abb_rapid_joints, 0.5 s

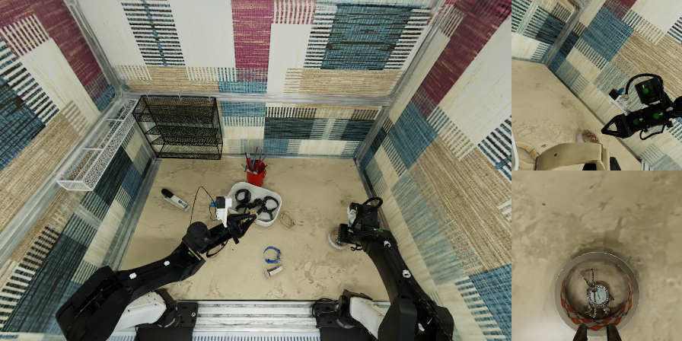R joints -10 67 40 -37 0 0, 263 -354 92, 41 -8 -91, -19 -98 0, 14. L joints -39 72 23 54 21 -39, 254 20 249, 49 -87 7, -70 -35 62, 9. Camera -60 18 894, 62 -1 -78, 0 -100 2
T_ROB_R: MoveAbsJ [-10.4,66.7,39.8,-37.2,-0.3,0.1], vmax, fine, tool0;
T_ROB_R: g_MoveTo 14.3;
T_ROB_L: MoveAbsJ [-39.2,72.4,22.9,54.1,21.5,-39.2], vmax, fine, tool0;
T_ROB_L: g_MoveTo 8.7;

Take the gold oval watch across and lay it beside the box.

T_ROB_R: MoveAbsJ [-10.2,66.0,41.2,-38.7,-0.2,-0.3], vmax, fine, tool0;
T_ROB_L: MoveAbsJ [-39.2,72.4,22.9,53.3,21.4,-39.2], vmax, fine, tool0;
T_ROB_L: g_MoveTo 0.0;
